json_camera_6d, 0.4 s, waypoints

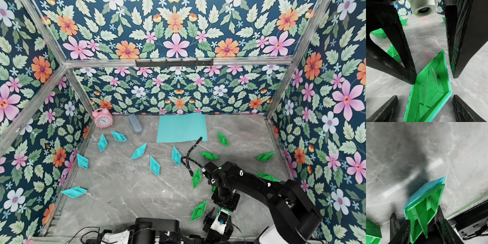R 187 369 796, 16 78 60, 84 21 -50, 40. L 170 409 815, 44 -46 77, 89 37 -28, 73. Camera 910, -3 -65 -76
{"right": {"position": [0.187, 0.369, 0.796], "rotation": [0.513, -0.584, 0.629, 0.843, 0.206, -0.497], "gripper": 0.040}, "left": {"position": [0.170, 0.409, 0.815], "rotation": [0.157, -0.804, -0.574, 0.885, 0.372, -0.279], "gripper": 0.073}}

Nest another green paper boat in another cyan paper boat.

{"right": {"position": [0.159, 0.320, 0.789], "rotation": [0.516, -0.591, 0.620, 0.853, 0.292, -0.432], "gripper": 0.041}, "left": {"position": [0.150, 0.384, 0.750], "rotation": [0.097, -0.813, -0.574, 0.892, 0.327, -0.312], "gripper": 0.074}}
